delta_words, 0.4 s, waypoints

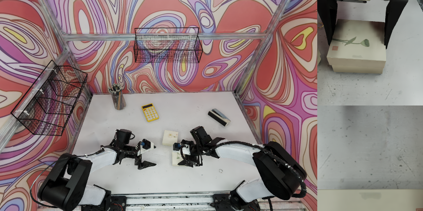R 106 801 333, -66 75 6, 4 -5 100, 86. L -34 756 316, 91 41 2, 2 0 -100, 90. Camera 845, -1 75 66, 100 1 0

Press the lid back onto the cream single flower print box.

R left 5 down 17 near 10 tipnear 3 ccw 2 tipleft 4 close 3 L right 0 tipaway 0 open 1
